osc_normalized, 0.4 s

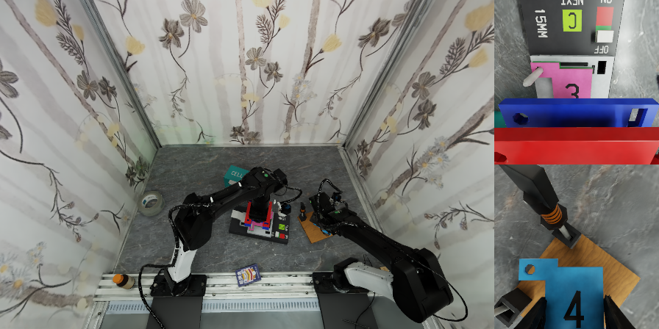R 233 -287 71, 42 -26 -87, -56 -83 -2, 54. L 234 -3 137, -2 0 -100, -98 20 2, 60. Camera -130 52 908, 63 -1 -78, -2 -100 0

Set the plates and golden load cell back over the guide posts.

[0.000, -0.002, -0.001, 0.000, 0.000, 0.000, 0.01, 0.000, -0.002, 0.003, 0.005, -0.004, 0.003, -0.18]
